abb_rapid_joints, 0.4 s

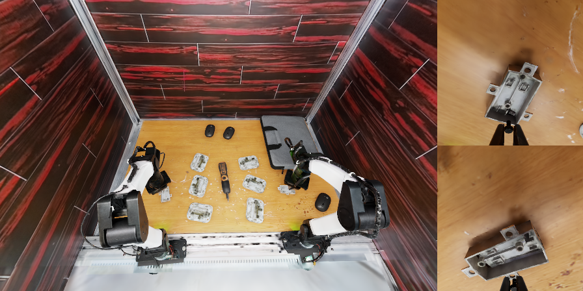R joints 0 84 49 -55 0 32, 221 -299 48, -2 1 -100, -51 -86 1, 7. L joints 3 85 55 -58 0 -29, 243 321 67, 0 1 -100, 53 -85 -1, 6. Camera -109 90 862, 60 -5 -80, -7 -100 1
T_ROB_R: MoveAbsJ [0.1,83.5,48.8,-55.0,0.4,31.6], vmax, fine, tool0;
T_ROB_R: g_MoveTo 6.5;
T_ROB_L: MoveAbsJ [3.4,85.2,54.7,-58.0,0.1,-28.7], vmax, fine, tool0;
T_ROB_L: g_MoveTo 6.1;

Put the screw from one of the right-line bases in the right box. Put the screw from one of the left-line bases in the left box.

T_ROB_R: MoveAbsJ [0.1,82.9,48.4,-54.0,0.7,31.2], vmax, fine, tool0;
T_ROB_R: g_MoveTo 4.4;
T_ROB_L: MoveAbsJ [3.9,86.9,54.2,-56.6,0.9,-59.6], vmax, fine, tool0;
T_ROB_L: g_MoveTo 2.9;
